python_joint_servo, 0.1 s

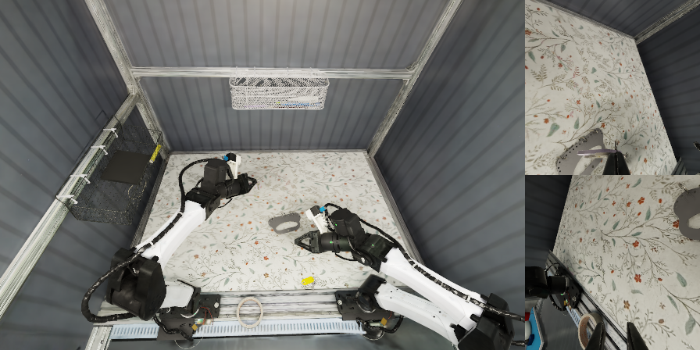R joints 38 50 31 -21 -28 38, 162 -73 162, 24 80 -55, 35 -60 -72, 16. L joints -21 79 60 -10 28 -36, 360 83 245, 55 -71 -43, -30 -65 70, 2. Camera -119 67 876, 63 -2 -78, -3 -100 1
right.servo_j([0.665, 0.868, 0.549, -0.365, -0.495, 0.667])
right.gripper.move(0.016)
left.servo_j([-0.372, 1.374, 1.048, -0.182, 0.481, -0.626])
left.gripper.move(0.002)

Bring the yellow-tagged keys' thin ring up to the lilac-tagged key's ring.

right.servo_j([0.772, 0.846, 0.588, -0.644, -0.314, 0.584])
right.gripper.move(0.022)
left.servo_j([-0.358, 1.467, 1.218, -0.523, 0.374, -0.492])
left.gripper.move(0.000)
